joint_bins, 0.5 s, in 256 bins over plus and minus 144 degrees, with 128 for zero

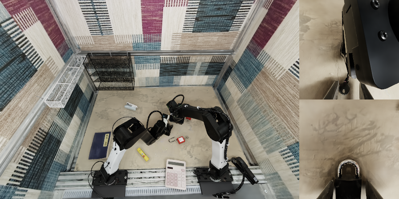R joints 30 115 74 -36 14 47, 372 -141 14, 28 -11 -95, -34 -94 1, 45. L joints -50 124 50 46 -1 -25, 327 -87 20, 57 -68 -46, -56 -73 38, 30. Camera -118 64 884, 63 0 -77, -3 -100 -2

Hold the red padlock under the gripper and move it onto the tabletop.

121 124 134 116 124 124 167 130 111 109 140 133 138 98
